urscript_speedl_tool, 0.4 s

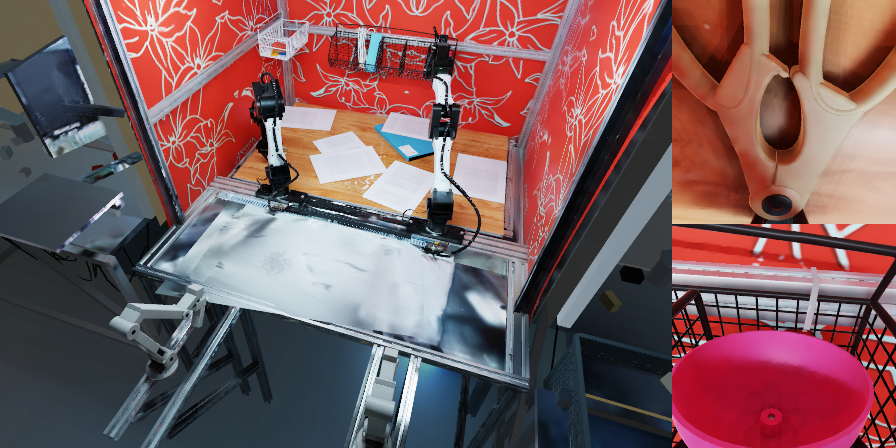R 443 687 1731, 24 17 96, 97 -1 -24, 62. L -281 1018 1464, 0 100 -2, 99 -1 -17, 15. Camera 1031, 0 69 72, 100 0 0

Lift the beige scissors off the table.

speedl(in_tool([-0.004, 0.001, -0.025, 0.00, 0.00, 0.00]), a=5) # right
rq_move(91) # right
speedl(in_tool([0.000, 0.000, -0.026, 0.00, 0.00, 0.00]), a=5) # left
rq_move(255) # left
